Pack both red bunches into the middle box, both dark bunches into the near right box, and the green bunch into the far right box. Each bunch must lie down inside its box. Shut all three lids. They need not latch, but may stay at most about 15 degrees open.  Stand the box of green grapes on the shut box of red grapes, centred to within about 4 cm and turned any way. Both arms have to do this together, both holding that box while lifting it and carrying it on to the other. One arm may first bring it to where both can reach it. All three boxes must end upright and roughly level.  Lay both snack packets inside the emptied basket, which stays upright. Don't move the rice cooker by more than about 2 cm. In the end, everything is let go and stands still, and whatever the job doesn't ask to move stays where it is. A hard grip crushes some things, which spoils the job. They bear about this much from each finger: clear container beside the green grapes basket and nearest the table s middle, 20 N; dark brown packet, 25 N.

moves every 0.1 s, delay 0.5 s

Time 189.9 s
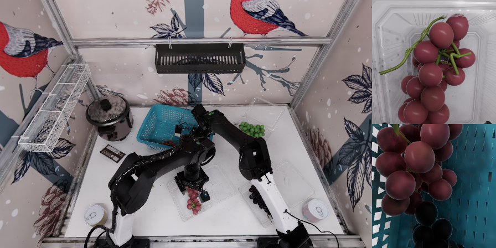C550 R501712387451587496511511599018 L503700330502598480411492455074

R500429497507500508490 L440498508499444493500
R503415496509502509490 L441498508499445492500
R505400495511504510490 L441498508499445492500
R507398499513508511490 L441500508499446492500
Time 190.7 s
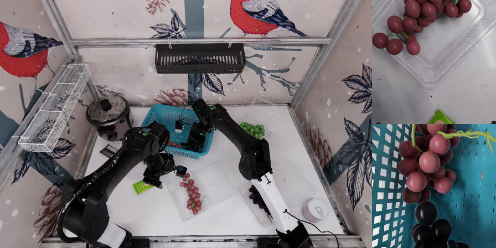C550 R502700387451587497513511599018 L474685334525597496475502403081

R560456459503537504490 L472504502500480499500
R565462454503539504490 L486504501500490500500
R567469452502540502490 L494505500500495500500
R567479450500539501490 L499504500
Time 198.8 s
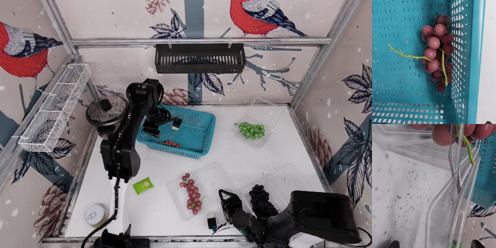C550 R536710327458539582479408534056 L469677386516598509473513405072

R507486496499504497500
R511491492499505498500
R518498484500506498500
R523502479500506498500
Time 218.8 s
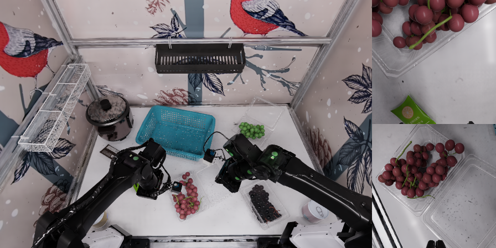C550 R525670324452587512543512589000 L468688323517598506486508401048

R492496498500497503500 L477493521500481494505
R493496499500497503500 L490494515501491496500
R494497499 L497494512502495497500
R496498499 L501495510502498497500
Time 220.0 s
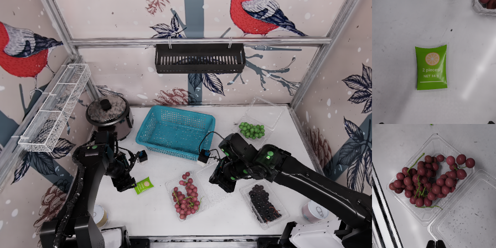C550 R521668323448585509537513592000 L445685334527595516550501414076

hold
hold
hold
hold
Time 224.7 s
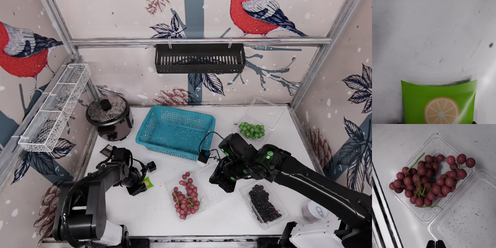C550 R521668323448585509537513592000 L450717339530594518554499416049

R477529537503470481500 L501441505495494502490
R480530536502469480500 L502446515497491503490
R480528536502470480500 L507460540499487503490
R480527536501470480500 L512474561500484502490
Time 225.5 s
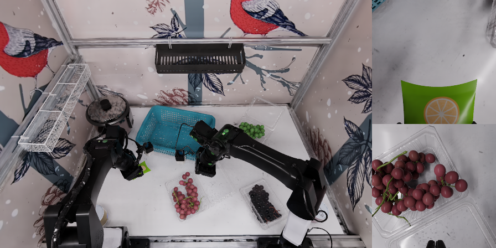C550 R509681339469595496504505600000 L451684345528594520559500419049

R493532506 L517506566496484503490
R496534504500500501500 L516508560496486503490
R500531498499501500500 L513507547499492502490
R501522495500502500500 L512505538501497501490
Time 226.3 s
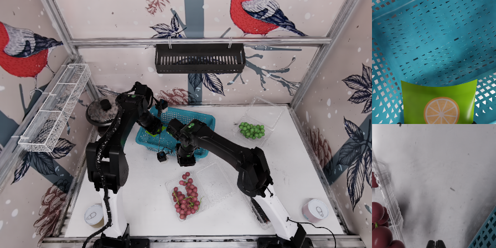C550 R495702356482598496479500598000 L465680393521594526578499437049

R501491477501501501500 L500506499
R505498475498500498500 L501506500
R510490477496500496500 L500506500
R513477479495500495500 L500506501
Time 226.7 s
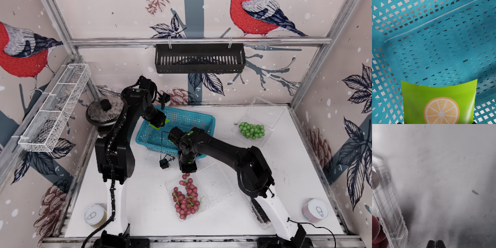C550 R497710352485599493480504598000 L467680400522594528579500439049

R509457485496499498500 L499504501
R505441488497499501500 L499502501
R494437497500497511500
R490441501502495518500 L500497501
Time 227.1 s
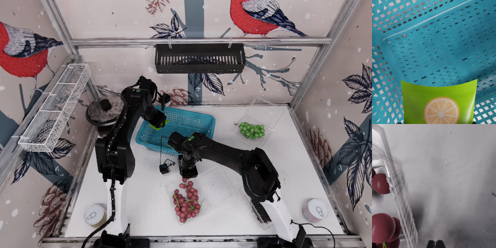C550 R497709346485599493479503598000 L467680400521594527579500439049

R506452503500493527500 L500498501
R520459508499491535500
R548468510497491541500
R559471511498491546500
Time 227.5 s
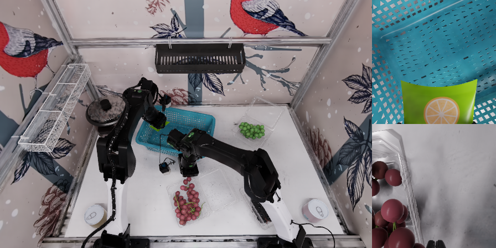C550 R498701345485599492478505598000 L467682400520595526579500439049

R565480507497492546500
R565486503496493545500
R556494501495495540500
R550498499495497535500
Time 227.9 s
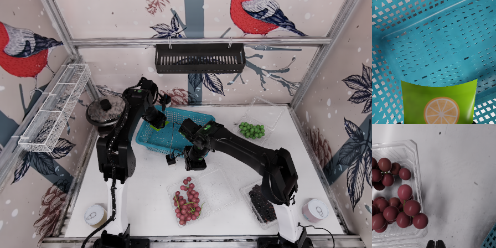C550 R504690347465593490475501597000 L467682400520594526579500439049

R536501500495500525500
R525509500493501516500
R510507495493500510500
R501502491494499507500
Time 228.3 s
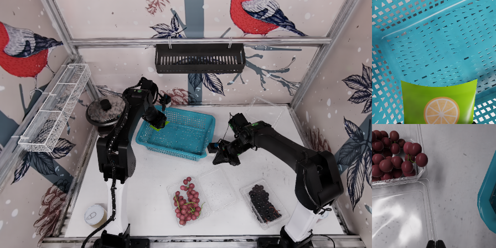C550 R532689353433573487479499598000 L467682400520594526579500439049

R496496489495499506500
R496496489495499505500
R496496489494499504500
R496497489494500504500
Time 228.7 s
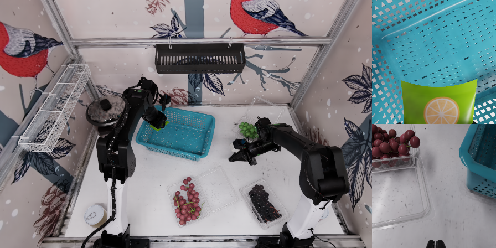C550 R546692357420558489484496599000 L467682400520594526579500439049

R497497491495500504500
R497498493496500503500
R498498497
hold
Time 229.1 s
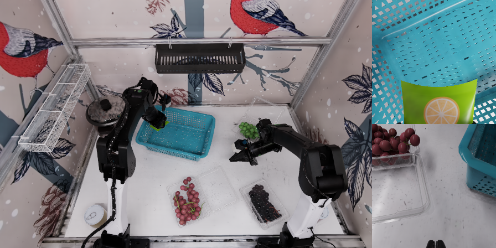C550 R547693357418557488483496598000 L467682400520594526579500439049

hold
hold
hold
R494506502498505486514 L503506509504499499490
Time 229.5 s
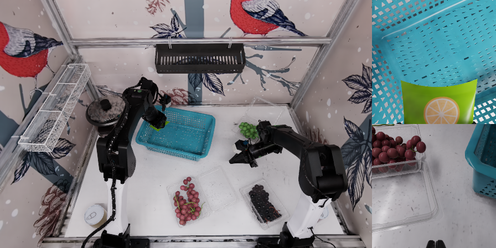C550 R546692355417553486483500599000 L467682400520594526579500439049

R488511504495510474505 L505513518508499499490
R472506493496511458500 L507529520507499499490
R463498486498511449500 L509537520507499499490
R457487483502508445506 L509544518505499499490
R458481485505507445506 L509550515503499500490
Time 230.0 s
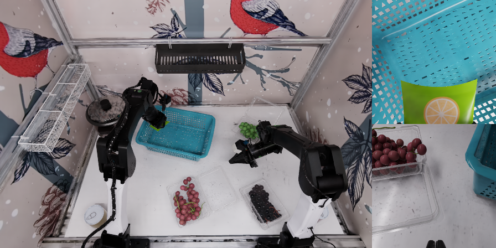C550 R546692355416553485483501599001 L467682400520594527579501439049

R461483488506506449506 L507550512
R464490489505505451505 L506550508499500501490
R463495498507502467500 L504543505
R461493506509500483500 L503535505
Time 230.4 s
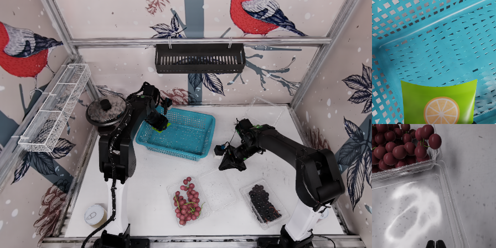C550 R532693347440577479483513598001 L469691404521593530579502439049

R483495508507501491500 L502531502498500501490
R499496510506503494500 L502529500
R509499509504504494500 L501524497496500502522
R508500510504504496500 L500519493496500502522
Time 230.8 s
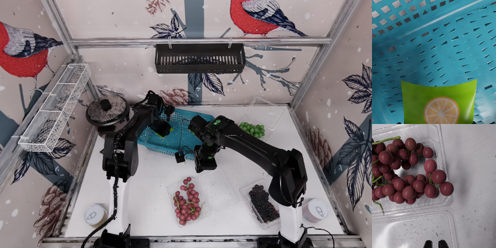C550 R508685341477596483482513597004 L471704406521593531579502439049

R504499512505504497500 L499515491495500502516
R503500513505503498500 L498514488494500502500
R501500511505503499500 L496505484492500502500
R501501508503502499500 L495496479491500503500
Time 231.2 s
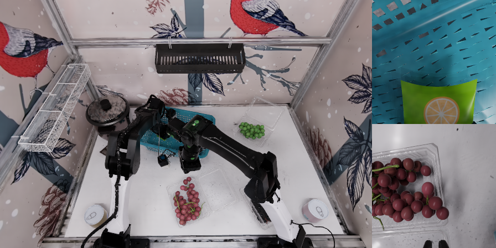C550 R500683340486598486479511597004 L471711407521593530579502439051

R500501505 L493480476491500503500
R498501504 L491464477493500502500
R498500502 L488439483497497502500
R498500501 L486420487501494502500
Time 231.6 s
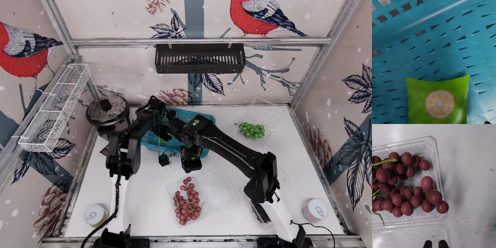C550 R501683341488599488481510598004 L472713407521593529579501439070

L480418497508484501500
L472428502513474501500
L459454495512460500500
L450475490511450499500
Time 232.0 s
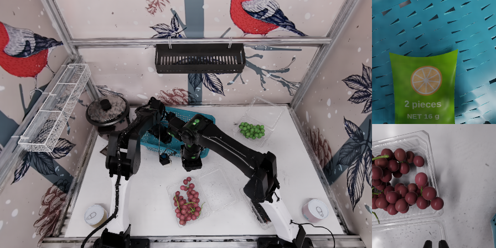C550 R502683342489599490483508598004 L471711401519596520579497439070

L444490481508443499500
L442492479509440499500
L442491475510439500500
L441490472510438501500
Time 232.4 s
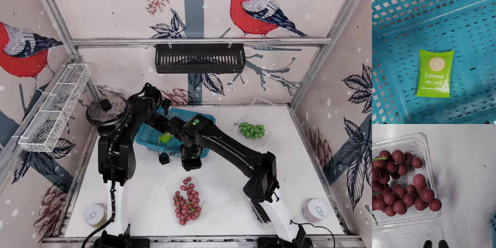C550 R501683343489599490483508598004 L468687401517593532587502450070

L441491469509438502500
L440493465508439503500
L441494463507440503500
L442495461506442504500
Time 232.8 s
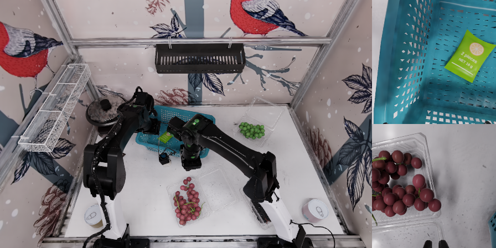C550 R501683343489599490483508598004 L454686393499592539600502498070

R499498499 L449494465506449504500
R499498499 L454495467504455504500
R499498499 L466495476503469504500
R499498499 L475495484501480503500
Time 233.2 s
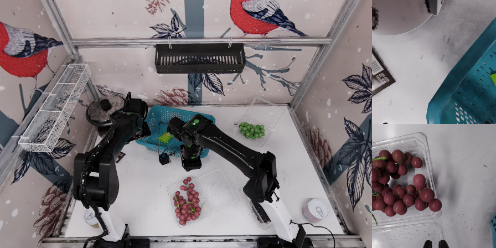C550 R501684342489599490483508598004 L440686385477590537585500552070

R499498499 L483495489500489503500
R500498500 L487495491500493503500
L489495492499496504500
L490494493499497504500
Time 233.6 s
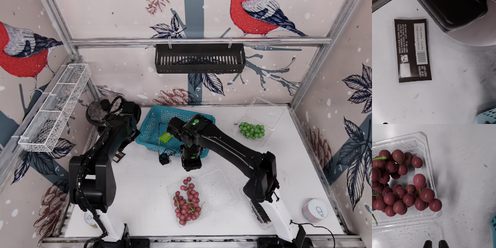C550 R501684342489599490483508598004 L427685379462588527552497585070

L490495493499497504500
L490495493499497504500
L491495493499497504500
L494495495499498503500
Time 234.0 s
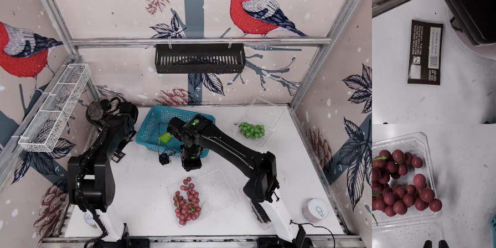C550 R501684342489599490483508598004 L424685377460588524543495590070

L497496496
L499497498
L500498500
hold
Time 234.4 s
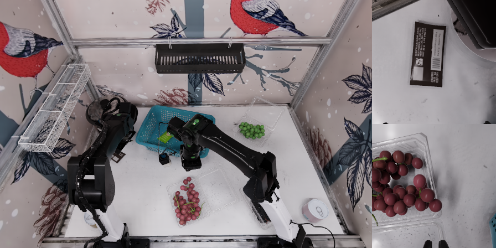C550 R501683342489599490483508598004 L423685377458588523541496591070

hold
hold
R496508504504490500500
R492517509509481500500
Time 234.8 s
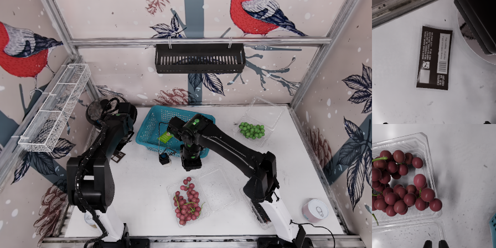C550 R501683342489599490483508598004 L422684375456587522540498592070

R490531507510474499500
R491542505509472496500
R491540501507478497500
R490534500505486499500
R493532499503493499500
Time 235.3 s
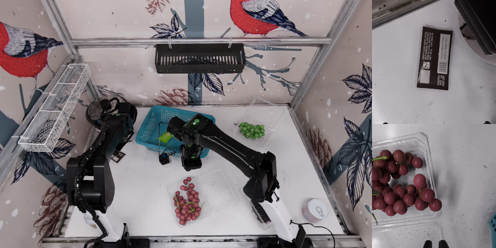C550 R501684343488599490480507598004 L422684375456587522540498592070

R496528499502498499500
R497524496
R498521493
R498517492503499500500
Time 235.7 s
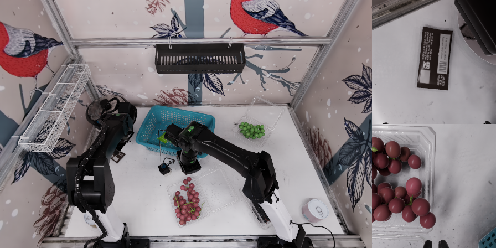C550 R500694343492599492460504592004 L422684375456587522540498592070

R498513491503499500500
R500515489502499498500
R502518487500499497500
R509517483497499494500
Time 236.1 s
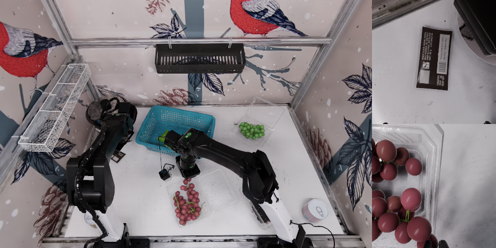C550 R500702342494599491458505590004 L422684375456587522540497592070

R516513481495499491500
R516496484496499491500 L501499504502501500500
R517483483495499491500 L501499508504501500500
R512467486496499494500 L496509513504500499500
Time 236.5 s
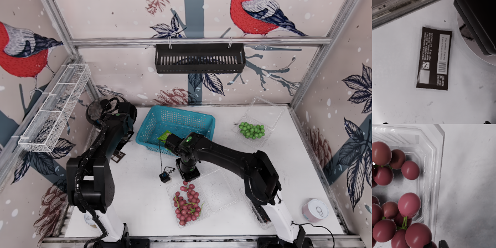C550 R499704342491599494457502590004 L422684375456587522540497592070

R506456489497498498500 L491520516504499499500
R495455497499498507500 L483538516501497499500
R488459502500497515500 L477557514498496500500
R502466510498498527500 L478564509495497500500
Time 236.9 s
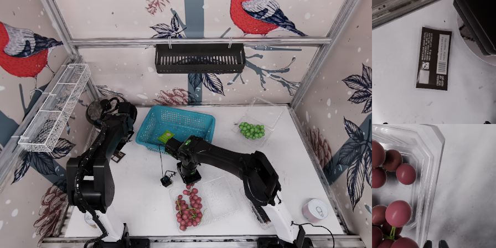C550 R502706338496599490457507590004 L422684376456587522540497592070

R516468519497499537500 L481560506495499500500
R540473526496502543500 L485547506497501500500
R547476530496503548500 L488539506
R551486527496504548500 L489537504498502500500
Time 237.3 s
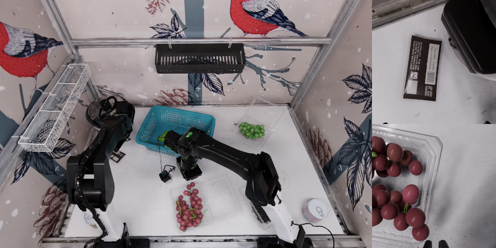C550 R501694338494599490456507590004 L419687381455585526537491592070

R552493525496503547500 L490538502497502499500
R550502521495505542500 L492537499496501499500
R548507518494506538500 L494535497496501499500
R537512512494506526495 L497532492494501499500
